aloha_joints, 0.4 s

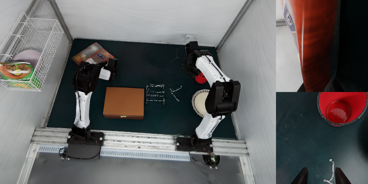R joints 9 105 88 -55 17 65, 415 -290 141, 32 -23 -92, -83 -54 -15, 42. L joints -15 130 68 14 -59 50, 492 333 30, 55 74 -38, -26 -28 -92, 31. Camera -158 10 927, 46 2 -89, 6 -100 1
[-0.254, 2.267, 1.195, 0.246, -1.021, 0.870, 0.33, 0.165, 1.840, 1.530, -0.965, 0.291, 1.136, 0.45]

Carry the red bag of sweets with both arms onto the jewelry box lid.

[-0.175, 2.071, 0.762, 0.851, -0.636, 1.273, 0.00, 0.356, 1.926, 1.596, -0.840, 0.020, 1.186, 0.56]
